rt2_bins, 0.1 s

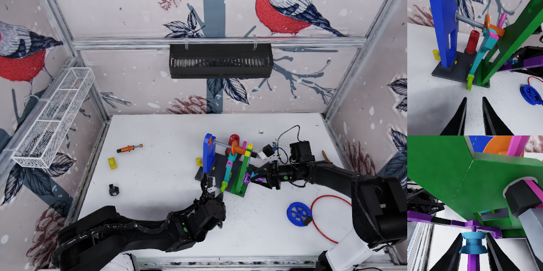R 316 -118 120, 14 89 -43, 86 -33 -40, 40. L 246 22 115, 82 -37 -43, -27 -92 27, 26. Camera -126 71 876, 65 0 -76, -1 -100 0

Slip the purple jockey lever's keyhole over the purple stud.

0 121 131 122 129 128 128 152 128 128 128 128 128 128 186
